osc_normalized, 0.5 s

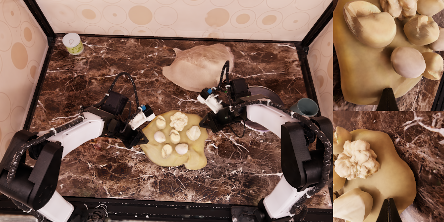R 324 -133 42, 5 63 -77, 61 -63 -48, 3. L 262 80 44, -7 -62 -78, -73 -50 47, 1. Camera -2 8 866, 42 -1 -91, -1 -100 0

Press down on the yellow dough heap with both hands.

[0.039, -0.017, 0.273, 0.229, -0.075, -0.068, 0.94, 0.142, -0.038, 0.251, -0.204, 0.052, 0.046, 0.97]
